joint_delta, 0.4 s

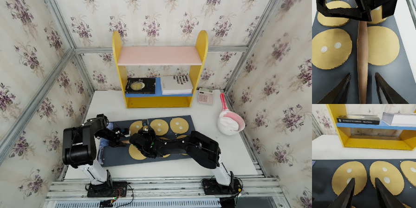R joints 67 124 78 0 57 39, 315 104 97, 93 5 -37, 6 -100 2, 42. L joints 10 98 51 -50 40 102, 258 240 48, 3 -65 -76, -100 -2 -2, 51. Camera -149 57 874, 65 -2 -76, -2 -100 1

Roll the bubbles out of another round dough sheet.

R492471464531476483499 L490503475540497468501
